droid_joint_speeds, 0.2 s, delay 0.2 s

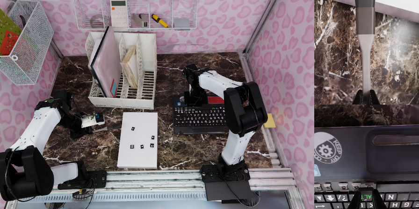R joints 17 104 71 -54 1 21, 314 -206 53, 2 -1 -100, -5 -100 1, 16. L joints 6 71 46 -64 17 85, 191 274 92, 4 -29 -96, -98 -19 2, 10. Camera -137 -27 875, 50 0 -87, -4 -100 -2

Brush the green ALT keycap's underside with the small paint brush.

[0.00, -0.01, -0.01, 0.00, -0.01, 0.00, 0.90, 0.00, 0.00, 0.00, 0.00, 0.00, 0.00, 1.00]
